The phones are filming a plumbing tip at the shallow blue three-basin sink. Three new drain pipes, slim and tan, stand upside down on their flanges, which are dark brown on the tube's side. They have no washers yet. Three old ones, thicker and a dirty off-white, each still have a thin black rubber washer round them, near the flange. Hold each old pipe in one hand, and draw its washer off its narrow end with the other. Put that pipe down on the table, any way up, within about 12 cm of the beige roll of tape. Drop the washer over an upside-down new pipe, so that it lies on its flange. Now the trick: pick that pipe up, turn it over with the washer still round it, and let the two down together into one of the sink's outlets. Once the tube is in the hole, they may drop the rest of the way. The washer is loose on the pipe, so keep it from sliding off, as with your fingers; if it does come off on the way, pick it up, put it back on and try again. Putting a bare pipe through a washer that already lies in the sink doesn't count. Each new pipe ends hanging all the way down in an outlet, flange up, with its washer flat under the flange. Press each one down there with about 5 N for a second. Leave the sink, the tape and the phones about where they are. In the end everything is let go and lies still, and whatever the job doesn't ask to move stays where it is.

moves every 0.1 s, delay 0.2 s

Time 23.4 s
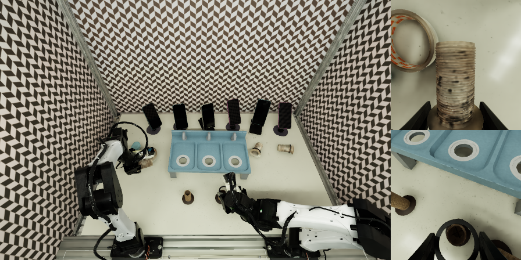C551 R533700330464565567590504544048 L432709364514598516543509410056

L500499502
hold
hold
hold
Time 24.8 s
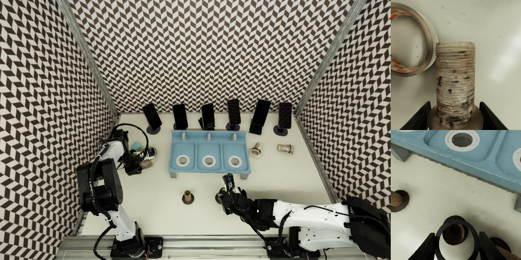C551 R534704330468568566590500544048 L432714365514598516543509410056

R493497504 L503513497
R492498504500501500490 L503511497
R493499504 L503509496
R494499504 L503507496
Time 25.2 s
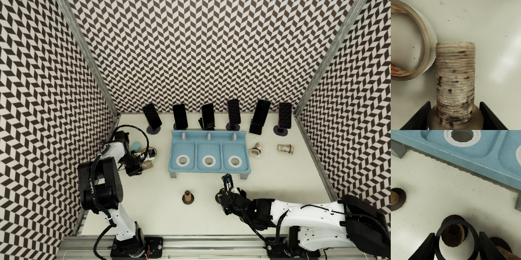C551 R534706330469569565590499544048 L432716366514598516543509410056

R494498504 L503507495
R494496504 L504507495
R494496504 L504507495
R494496504 L503505496
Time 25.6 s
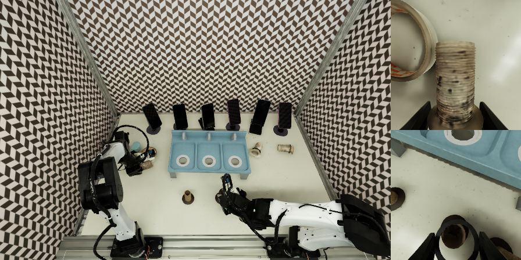C551 R534706330470570565590498544048 L432717366513598517543510410056

R494496504 L502503498
R494496503
R495495503
R497496502
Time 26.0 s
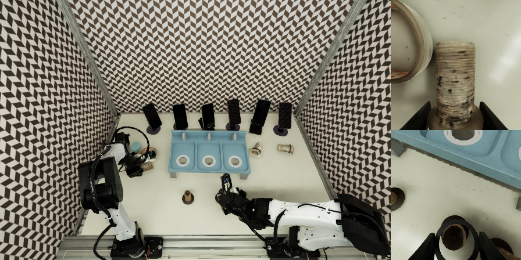C551 R533706331470570565590498543048 L432718365514598516543509410056

R498498501
hold
hold
hold
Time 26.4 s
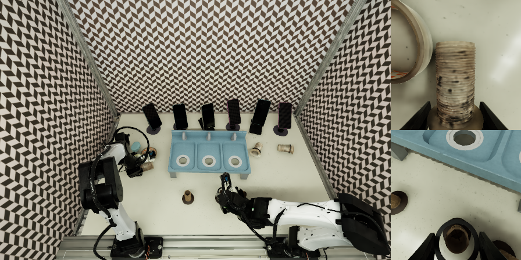C551 R532705331470569565590499543048 L432718365514598516543509410056

R501501500500500499490 L500500499500500500518
R501503500499500498490 L500500499500500500518
R502507500499500496490 L500498500500500500515
R503511500498500495490 L500494501
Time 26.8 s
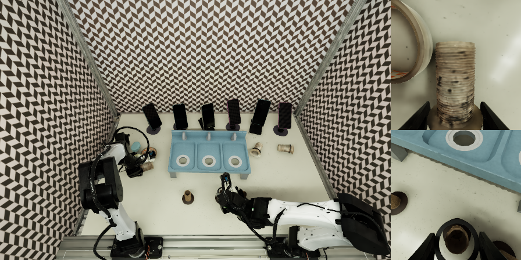C551 R532706331470569566590499543048 L432718365514598516543509410065

R504512499498500495490 L499481500
R504509499498500496490 L498471500
R504506499499500497490 L498464502
R503504499 L497460503
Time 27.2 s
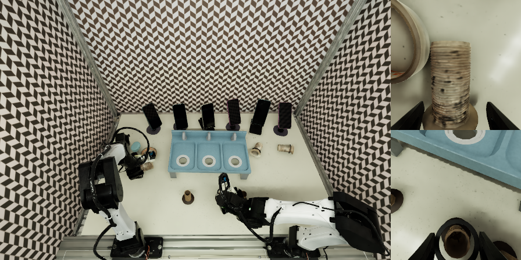C551 R532708331472571565590496543048 L432718364514598513543506410073

R503503499 L498464501
R503503499 L498469498
R503503499 L499474498
R503502499 L499476499
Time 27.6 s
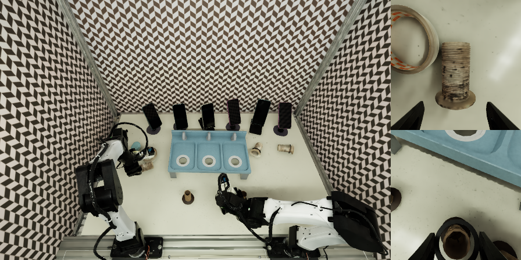C551 R532709331473571565590496543048 L432710364514598515543507410073

R503502499 L498476501
R503502499 L498476502503501501500
R503502499 L498477503503501501500
R502502499 L498478502503501501500
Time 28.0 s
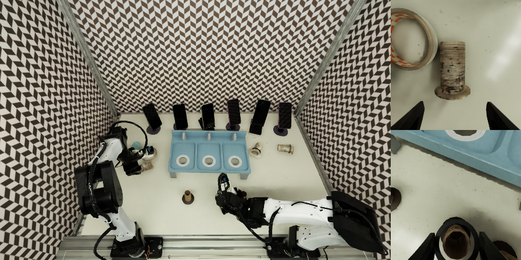C551 R533709331473571565590496543048 L432707363514598513543506410073

R502502500 L498479502504501501500
L498481502504501501500
L498483503504501501500
L497484503504501501500
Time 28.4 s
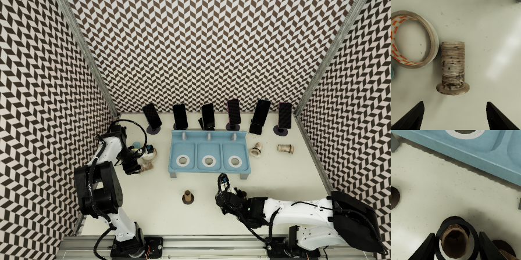C551 R533709331474572564590495543048 L432705363514598513543505410073

L497485504504501501500
L497485504504501501500
L497487504504501501500
L498492502
